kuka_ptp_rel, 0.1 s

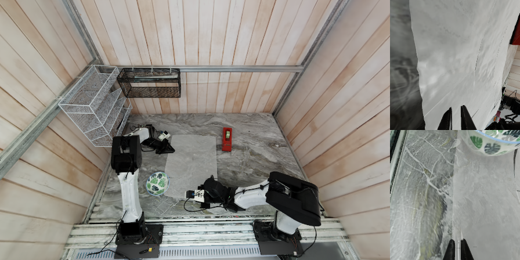R joints 64 103 33 30 -10 -23, 150 71 15, 16 76 -63, 98 -7 17, 8. L joints 3 136 97 -57 51 8, 423 194 15, -4 -77 -63, -2 -63 78, 9. Camera -51 62 800, 63 -1 -78, -2 -100 0

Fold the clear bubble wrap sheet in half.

R: PTP_REL {A1 -0.43, A2 -2.51, A3 1.61, A4 -4.34, A5 -0.16, A6 -0.31}
R: GRIP(7.2)
L: PTP_REL {A1 0.00, A2 -0.05, A3 -0.07, A4 0.04, A5 -0.04, A6 0.00}
L: GRIP(9.2)
